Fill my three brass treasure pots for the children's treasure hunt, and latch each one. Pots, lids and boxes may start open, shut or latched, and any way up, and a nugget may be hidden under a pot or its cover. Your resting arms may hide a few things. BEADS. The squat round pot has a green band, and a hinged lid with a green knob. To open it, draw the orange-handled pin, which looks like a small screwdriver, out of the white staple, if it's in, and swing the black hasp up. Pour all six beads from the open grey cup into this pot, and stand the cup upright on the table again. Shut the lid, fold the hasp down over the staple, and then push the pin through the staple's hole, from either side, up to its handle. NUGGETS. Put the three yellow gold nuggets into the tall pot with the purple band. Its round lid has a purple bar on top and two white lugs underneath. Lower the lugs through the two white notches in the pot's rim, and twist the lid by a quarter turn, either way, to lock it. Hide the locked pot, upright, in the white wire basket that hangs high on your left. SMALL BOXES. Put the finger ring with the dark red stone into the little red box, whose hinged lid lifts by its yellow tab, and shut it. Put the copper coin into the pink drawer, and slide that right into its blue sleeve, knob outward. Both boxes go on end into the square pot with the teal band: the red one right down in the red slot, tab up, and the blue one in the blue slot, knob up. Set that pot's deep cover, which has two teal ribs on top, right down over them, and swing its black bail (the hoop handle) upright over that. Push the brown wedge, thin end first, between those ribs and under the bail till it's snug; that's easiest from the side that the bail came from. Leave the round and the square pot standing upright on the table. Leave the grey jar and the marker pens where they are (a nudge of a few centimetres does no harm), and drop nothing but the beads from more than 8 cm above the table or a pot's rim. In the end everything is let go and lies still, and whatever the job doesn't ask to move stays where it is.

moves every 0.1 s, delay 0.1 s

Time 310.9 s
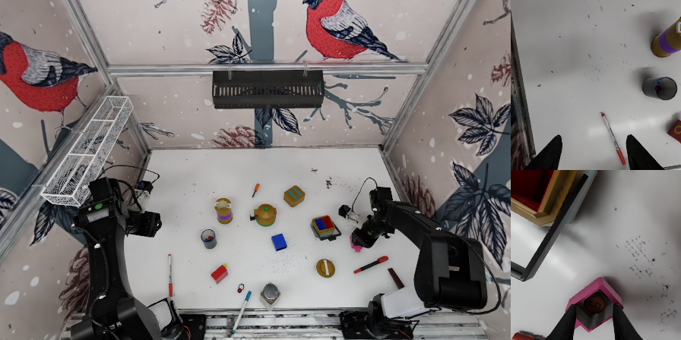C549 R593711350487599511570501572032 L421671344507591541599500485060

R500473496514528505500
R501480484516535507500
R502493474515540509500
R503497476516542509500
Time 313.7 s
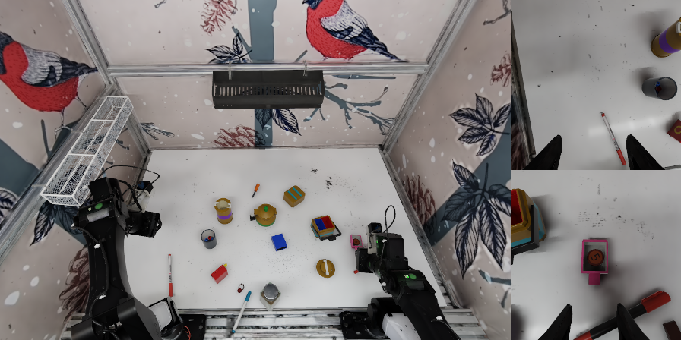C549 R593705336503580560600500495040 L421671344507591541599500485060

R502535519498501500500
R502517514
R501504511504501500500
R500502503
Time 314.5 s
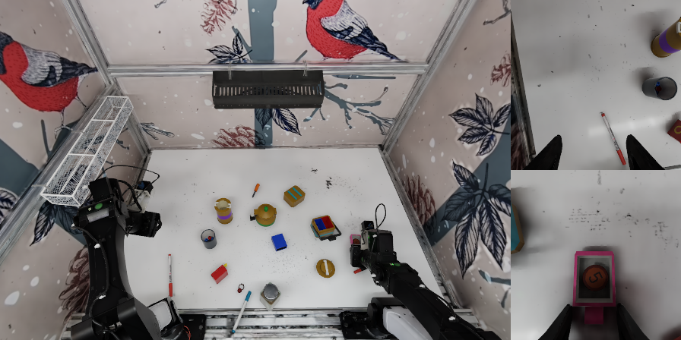C549 R593715342504581558600500494040 L421671344507591541599500485060

R500502498
R499502498
R499502498
R500502498
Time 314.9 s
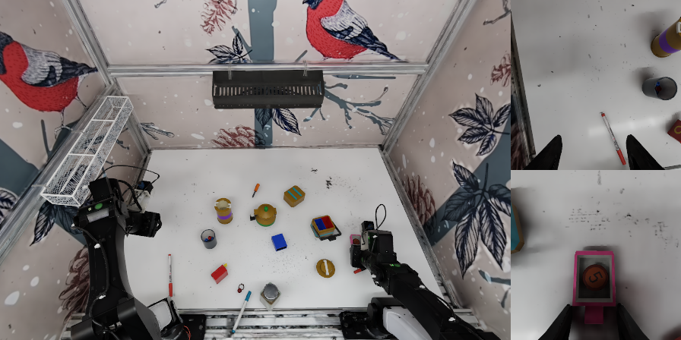C549 R593715341504581558600500494040 L421671344507591541599500485060

R500502498
R500502498
R500502498499500500491
R500502498499500500491
R500502498499500500482
R500502498499500500482
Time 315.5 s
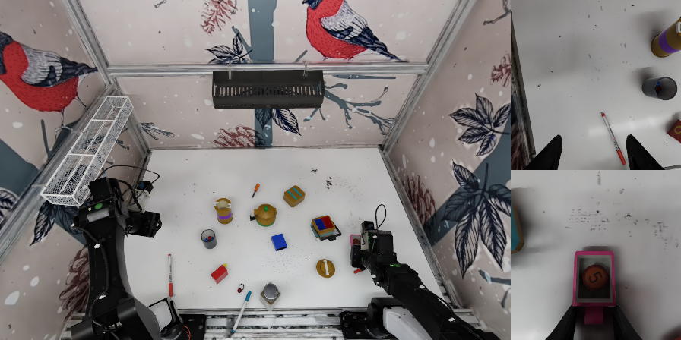C549 R593715342504581559600500494028 L421671344507591541599500485060

R500502498499500500483
R500502498499500500492
R500502498499500500494
R500502498499500500494
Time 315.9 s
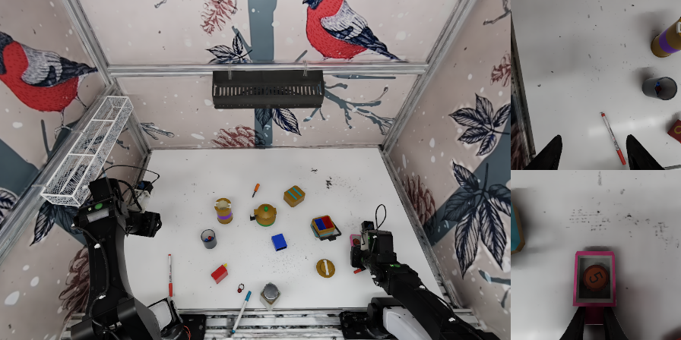C549 R593715342504581559600500494015 L421671344507591541599500485060

R500502498499500500494
R500502498
R500502498
R500502498
R500502498
R500501498
R500501498
R500502498
R500502498
R500502498
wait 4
R504490489494503500490 L523506509505503495500
R507478479489507500490 L547512518511506489500
R496458481491506500490 L568518520512510484500
R484440492499505499490 L575519518512511482500
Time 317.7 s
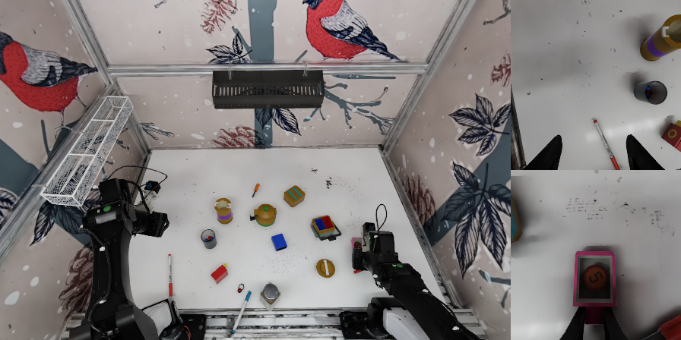C549 R594714337505585552600499491015 L429674345513589544598496479060

R463430504507500501490 L575511520512511481500
R453430507511499502490 L577505520513512481500
R446445504511498504490 L578500519512513481492
R443459502510498505490 L579497517512514481492
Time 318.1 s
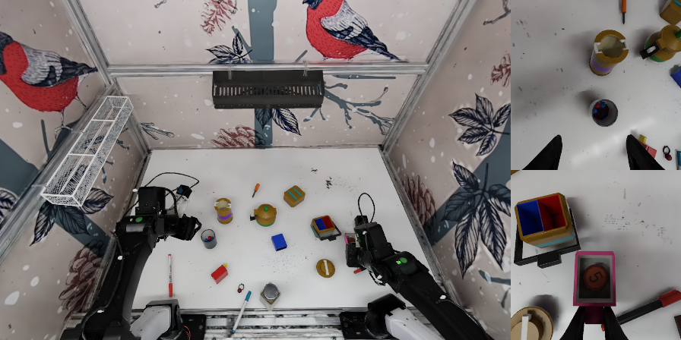C549 R580696335501584554600498502015 L453679349534581548591484463058

R432471500509497507490 L574493518513513482484
R421473501510495510490 L569490520514511482484
R412480503511494514490 L566495520513511482484
R407487505512494518490 L567500519513511482484
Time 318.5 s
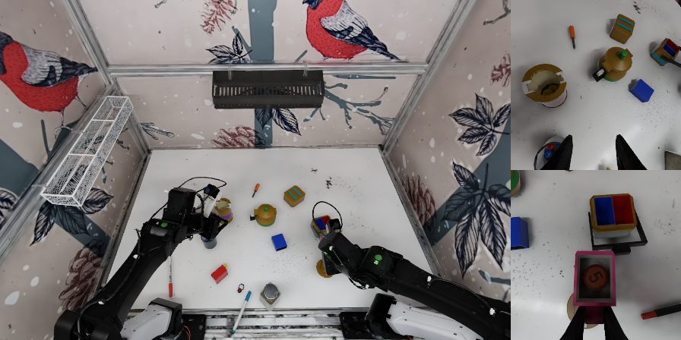C549 R559694329495585552598495519015 L476679352554569548581475446037

R415506504511496517490 L562512516512511483484
R422519504510496517490 L557520514512510484484
R442532503507498512490 L550525513512509485486
R461543500504499506490 L547525512512509486489
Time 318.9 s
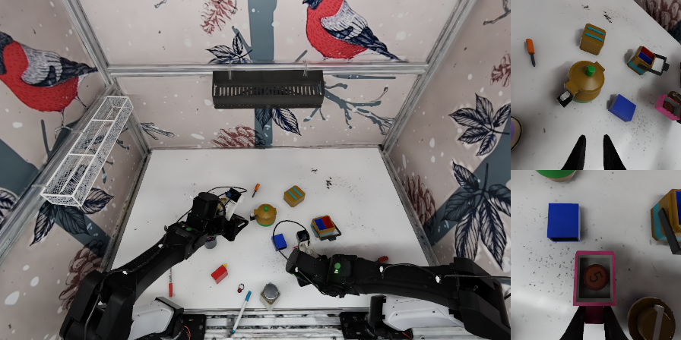C549 R540705325488584552595495530015 L494688354567560544570469436013

R471523504505500507490 L543528510510508487492
R473502508506501510490 L541532507508507489500
R478492506504501511490 L538535505505506492500
R482492505503501509490 L536534504503505495500
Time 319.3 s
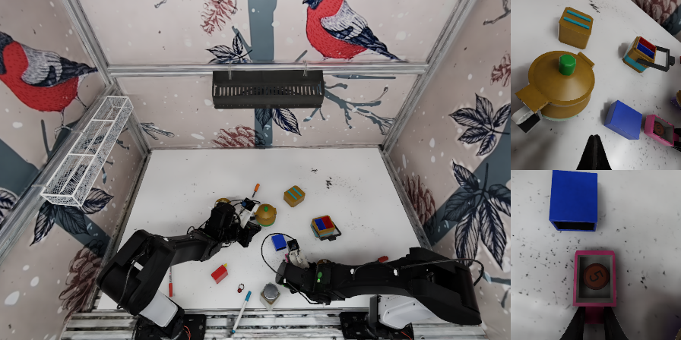C549 R536715324489584554595492531015 L506703356574555539563465431000

R483492504503501508490 L525516505504503495500
R483492504502501508490 L516498509506501495500
R485492504502501507490 L509485512508500494500
R488492504502501506490 L507486510507500495500
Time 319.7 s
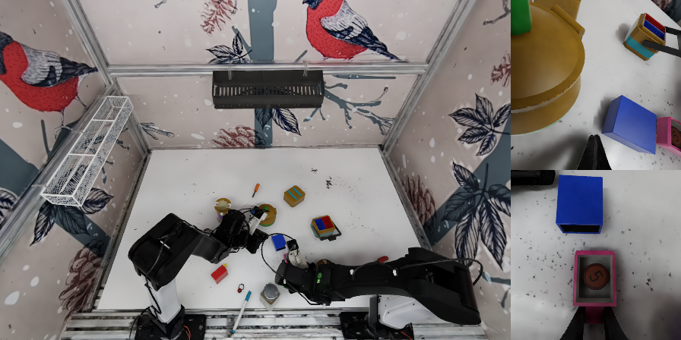C549 R534715324487583554595495531015 L512713354576556535560463429000

R490493504502500504490 L505490507505500496500
R493494503 L504493506504500497500
R495495502 L503495505503500498500
R497497502 L502497503
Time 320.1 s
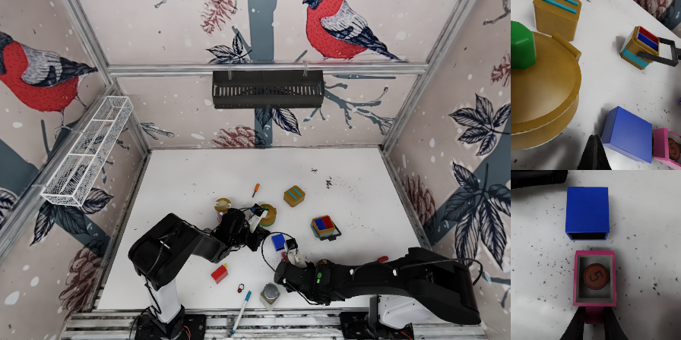C549 R532714325484582555595499530015 L513710356577552537559464428000

R499498501
hold
L500502500
hold
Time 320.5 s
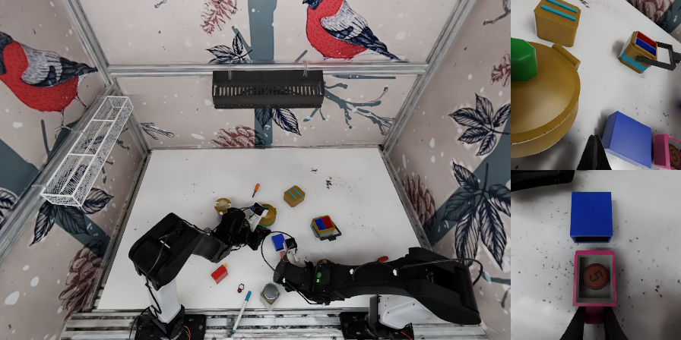C549 R531713325483581555595500530015 L514709357578551538558464427000

hold
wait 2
R497503502498499499490 L503504501500499499500
R494505504497498499490 L506507502
R494506507496498498490 L508510500
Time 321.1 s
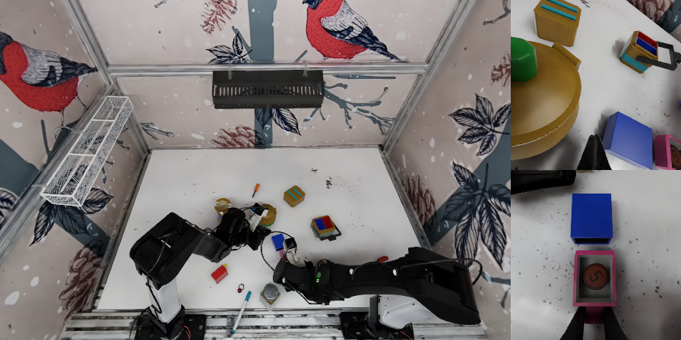C549 R531713326483581556595499531015 L514710357578551538559464427000

R496506508496499499490 L510509497500500499500
R497504505497499500490 L507503498
R497503501497499501490 L504499500
R498503499497499501490 L502497501
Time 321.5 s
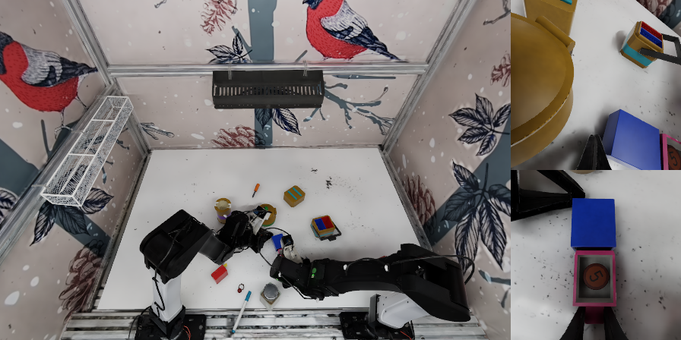C549 R530714328485582555595497531015 L516714356578551536558463428000

R498503499497499501490 L502497501
R498503499497499501490 L501498501
R498503499497499501490
R498502499
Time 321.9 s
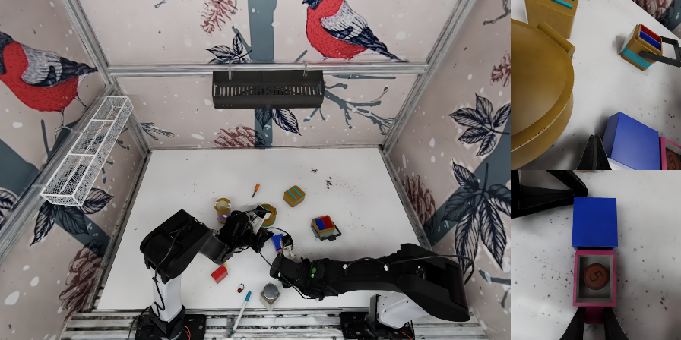C549 R530714328485583554595497531015 L516713356578550537558463428000

hold
hold
hold
hold
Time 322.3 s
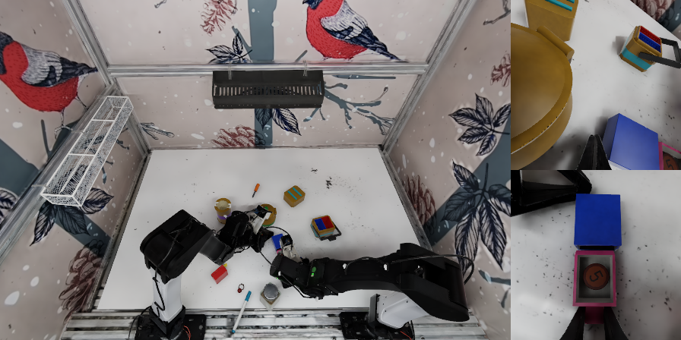C549 R529715327484584552595499532015 L517713357578550538558463428000

hold
R501500502501501500490
R502501502
R502501502
R502500502
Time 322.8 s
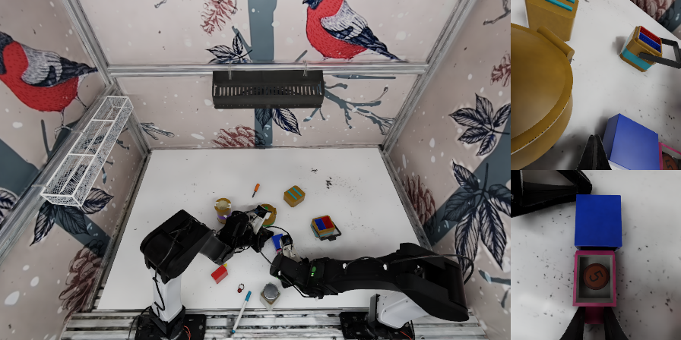C549 R529715328483583552595499532015 L517713357578550538558463428000

R501501504501500500490
R500501506
R499501508
R499501508
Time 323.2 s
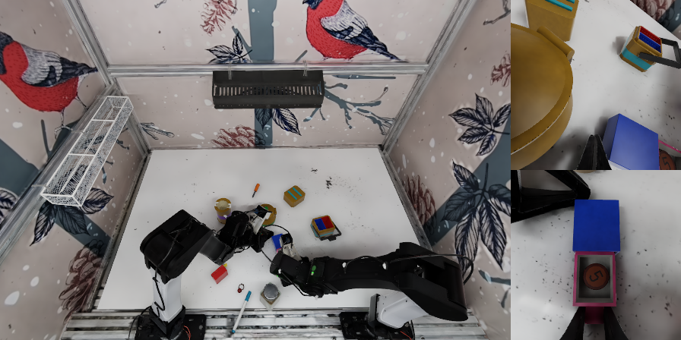C549 R529715329483583553595499531015 L517713357578550538558463428000

R498500505
R499500502
hold
hold
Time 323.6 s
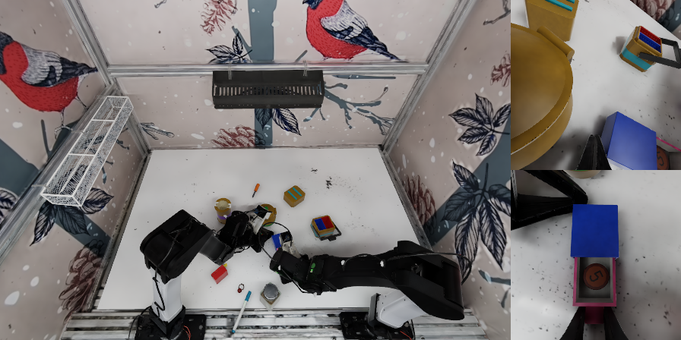C549 R529715331484583554595499531015 L517713357578550538558463428000

R497500505
R494500510500498500490
R493500514
R493500515
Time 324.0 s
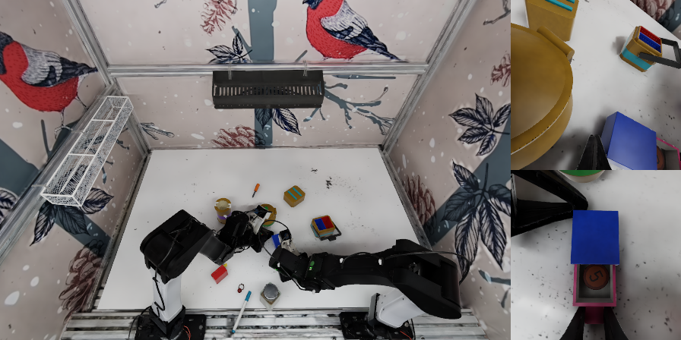C549 R528715333484583554595499531015 L517713357578550538558463428000

R494500515
R494500515500499500490
R495500515499500500490
R495501515
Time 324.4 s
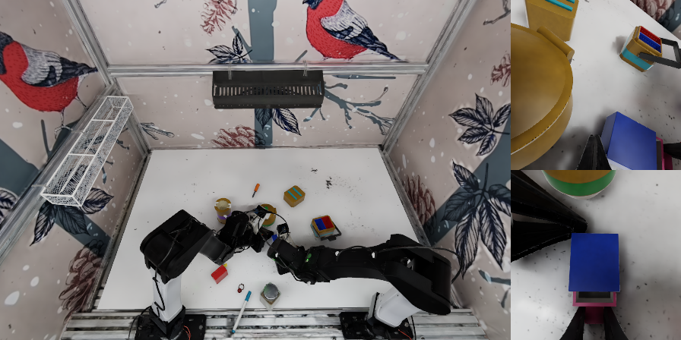C549 R527715338484583554595499531015 L517713357578550538558463428000

R496501509
R498501504
L501500498
L501500498
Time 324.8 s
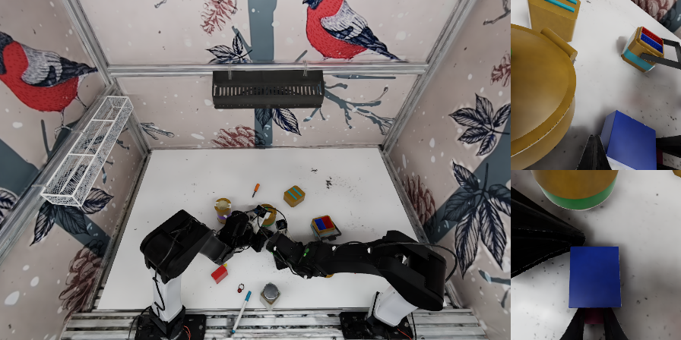C549 R526715341484583553595499531015 L516713357577550538559464428000

L501500498
L501500498
L501500498
L501500498
L501500498
L501500498
L501500498
L501500498
L501500498
R499501499500501500526 L501500498
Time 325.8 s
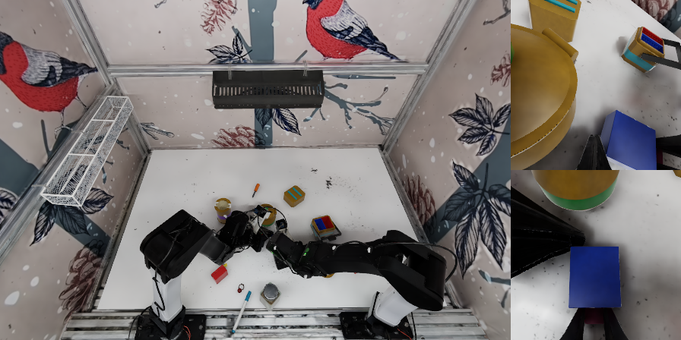C549 R526715341484583553595499531015 L516713357577550539559464428000

R499501499500501500526 L501500497
R499500500500501500520 L500500498
hold
R502498499 L498501502
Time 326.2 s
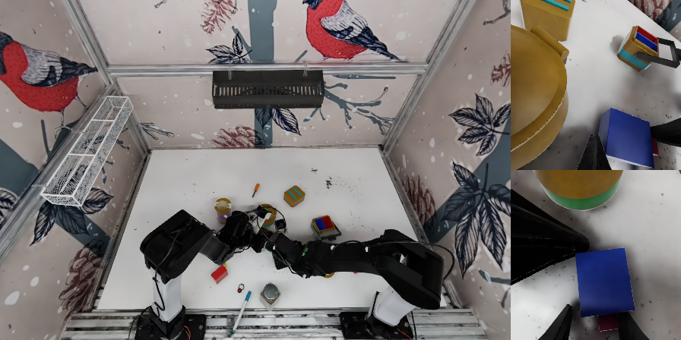C549 R525716341483583553595499531040 L517713356579550536557463427000

R502498499 L498501502
R502498499 L498501502
R502498499 L498501502
R502499500 L498501502
R503498500 L498501502
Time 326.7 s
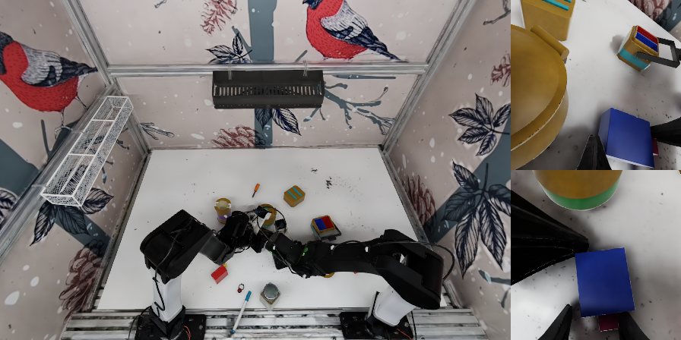C549 R525716341483583553595499531040 L517713356579550536557463427000

R502498500 L498500502
R502499500 L499500502
R502499500 L499500502
R502499500 L499499502
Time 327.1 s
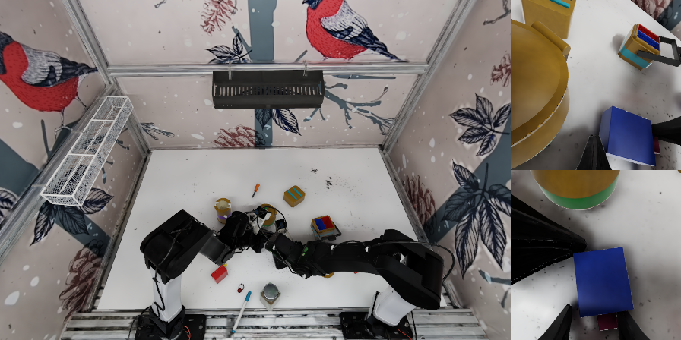C549 R525716341484584553595499530040 L517713356578550537558463427000

hold
hold
hold
hold
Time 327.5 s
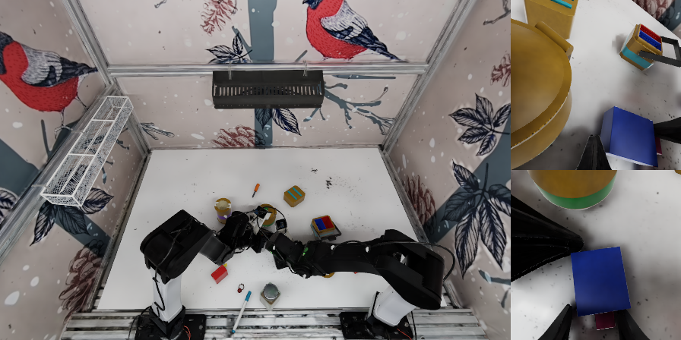C549 R526715342485584553595498530040 L517714356578550537558463428000

hold
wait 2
R496482499507497504500 L483498488495500504500
R493463498513495508500 L466497475489500508500
R497463495518491509514 L462478476490500509500
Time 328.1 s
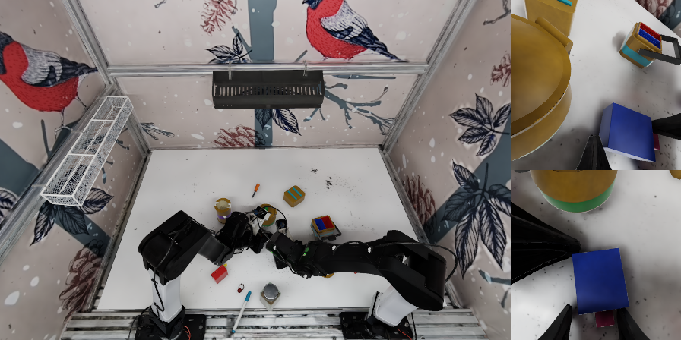C549 R526713341483582555595500531040 L515713354577552536559463428000

R502474496520490509514 L465464485493500509500
R513497493517491503523 L457469489493498511500
R517508491514491501516 L446481490490495515500
R508502495510493501509 L432492491488492518500
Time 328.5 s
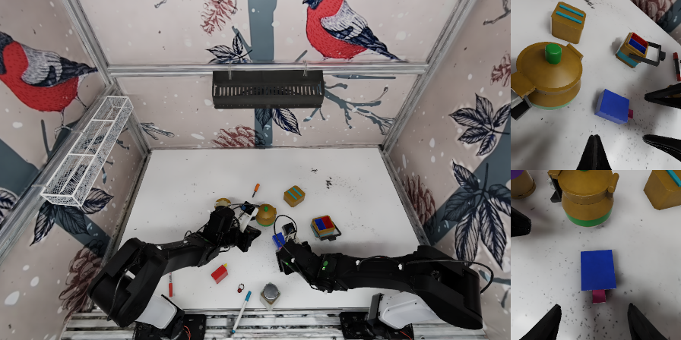C549 R529707338472571565592501539065 L502698351572557539564465432000

R499496501507496503500 L426497491486490519500
R492491504505497503500 L422496491486489520500
R493495503504498502500 L421494491486489520500
R495497501502498501500 L422490491487489519500
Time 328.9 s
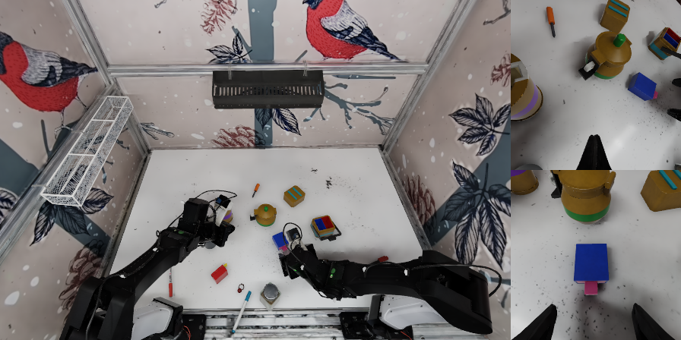C549 R531707337469567568591499542069 L479693352556570545579471446000

R496498501 L422486490487489519500
R497500500 L424482490487489518500
R498501500 L425477491487489518500
R499502499 L426475491487489518500
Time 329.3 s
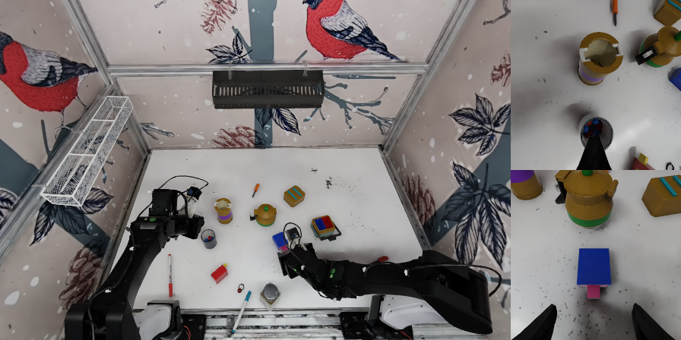C549 R530706338468565569590499543069 L454685353535581548591482463000

R500503499 L427476491486489517500
R501504499 L428476495487488515500
R501504499 L429474500489487512500
R501504499 L453484499492492508500
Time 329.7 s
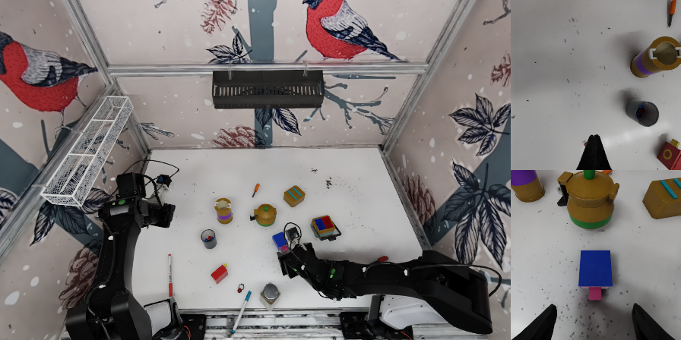C549 R530706338467565569590500543069 L429674355513587547598496480000

R501503499 L477495496493497504500
L496505492493501501500
L500505494494502499500
L499504497495501499500
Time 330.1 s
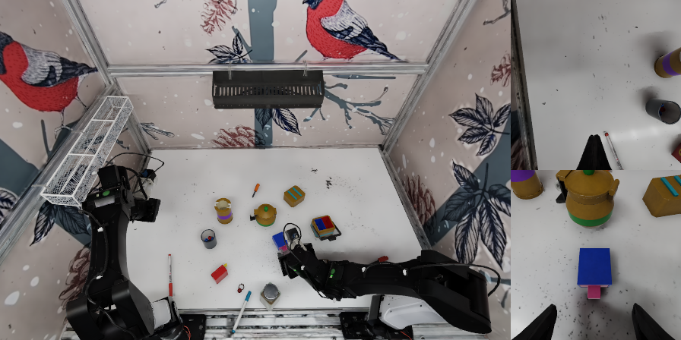C549 R530707338468565569590499543069 L420670355505589545599501486000

L499503498496501499500
L500502499497501499500
hold
hold
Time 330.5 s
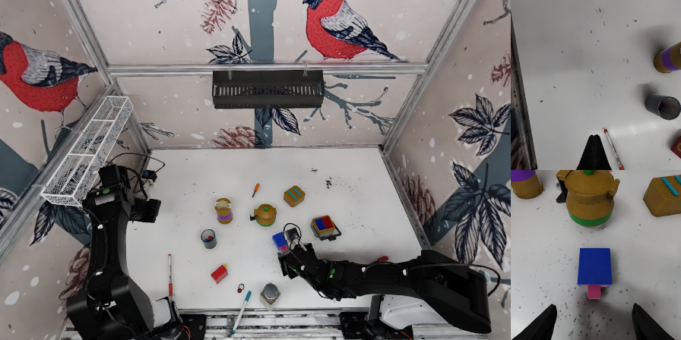C549 R530707338468565569590499543069 L421671354506591542599500485000

hold
hold
hold
R491507513501499502500
R481514526503498504500
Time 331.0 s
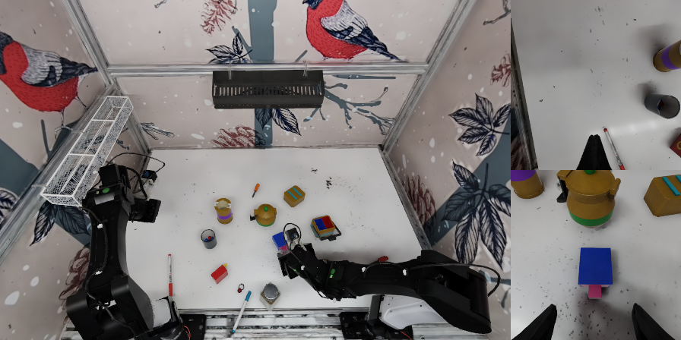C549 R530707338467565568590499544069 L421671354507591541599500485000

R482522530502499502500
R484518529502500502500
R483500521503499505500
R491500511
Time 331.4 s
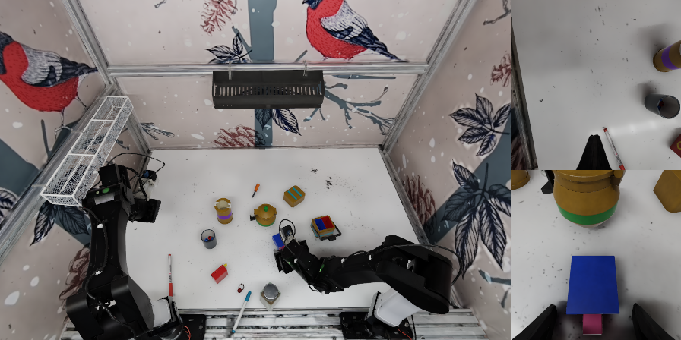C549 R527715345468565569590499543069 L421671354507591541599500485000

R496500503
R497500502
R497500502
R497500502
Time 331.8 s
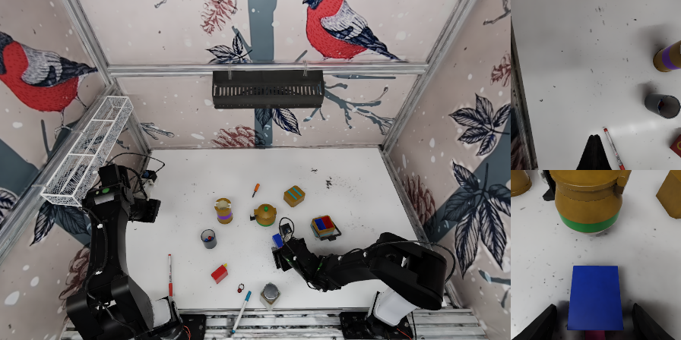C549 R526715346467565569590500544069 L421671354507591541599500485000

R498500502500500499492
R498500502500500499492
R499500501499500499484
R501500500499500499484
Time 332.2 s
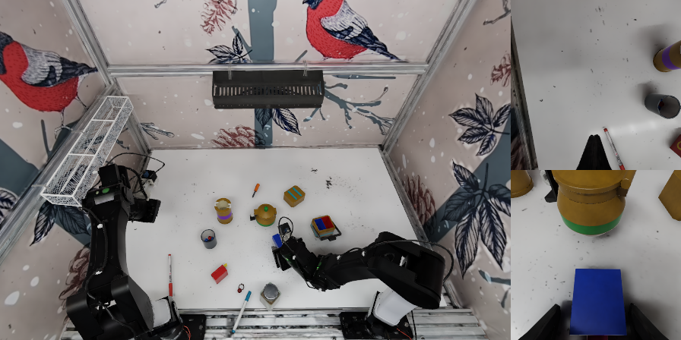C549 R525715346466565569590500544060 L421671354507591541599500485000

R501500500500501499484
R502500500500501500485
R502500500500501500490
R502500500500501500492
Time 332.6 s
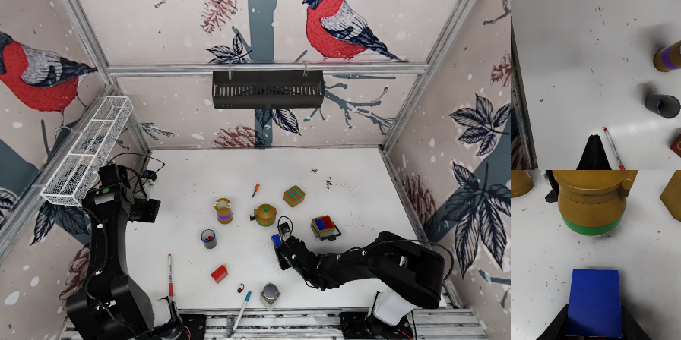C549 R525715347466565568590500544042 L421671354507591541599500485000

R502500500500501500493
R502500500500500500493
R502500500
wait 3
R508491494496501496490
R516482488492502492490
R514467488487505497490
R505456492485508505490
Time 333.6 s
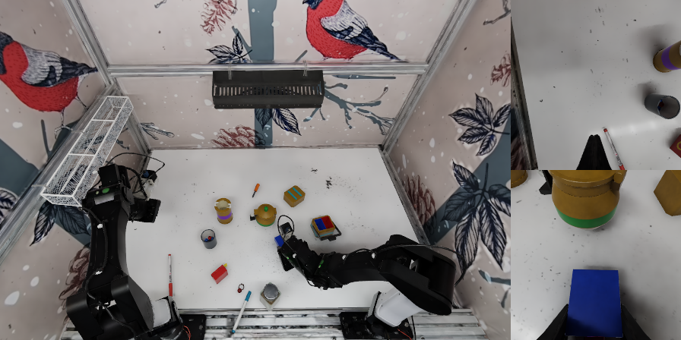C549 R528713345470569566590497544041 L421671354507591541599500485000

R506461498478516511490
R512473500471522514490
R519486500466526515490
R520490498463527516490
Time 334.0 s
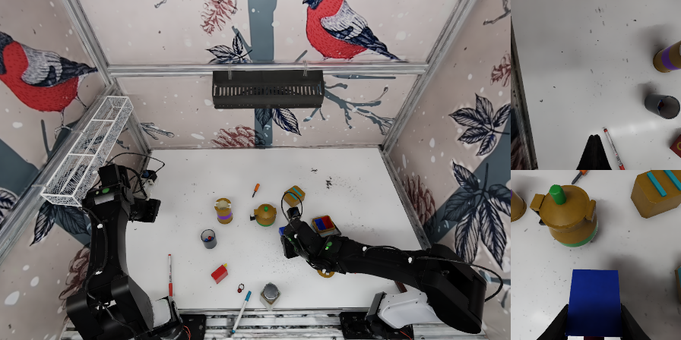C549 R531700347474578557596513527041 L421671354507591541599500485000

R518490496463528517490
R514488497463528518490
R513490497462528518490
R513492497462527517490
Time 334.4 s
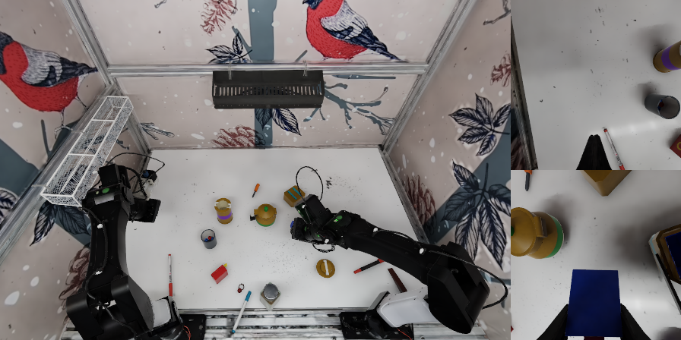C549 R539696350476590536595530488041 L421671354507591541599500485000

R513491497462527517490
R512489497462527518490
R511488498462527519490
R511487498462527519490
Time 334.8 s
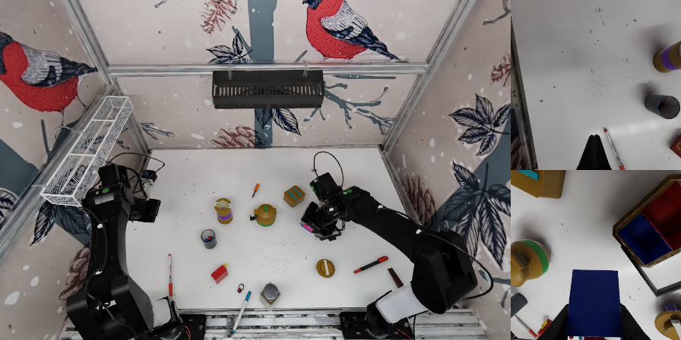C549 R547693354470595513580532449041 L421671354507591541599500485000

R510486498462527519490
R509485498461527520490
R510486506465526520490
R511487513469526520490
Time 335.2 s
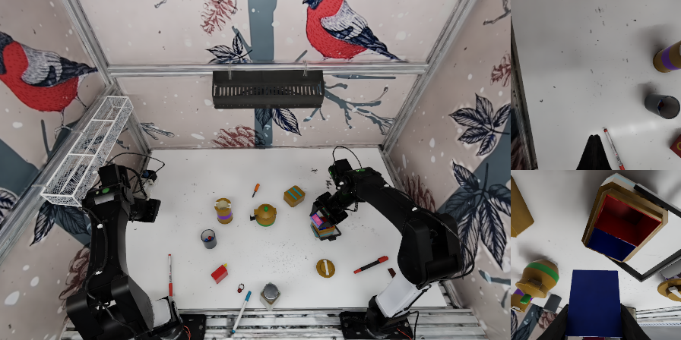C549 R554691358456590494554520418041 L421671354507591541599500485000

R510499509474521516490
R507510502476517513490
R499509494482510510490
R494502494488505508490
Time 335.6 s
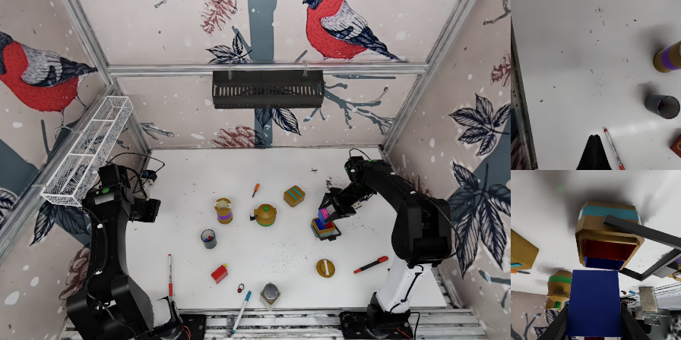C549 R561693364444582486532505405041 L421671354507591541599500485000

R490495493493502507490
R490494493494501506490
R491495494494501505490
R492495494495501505490
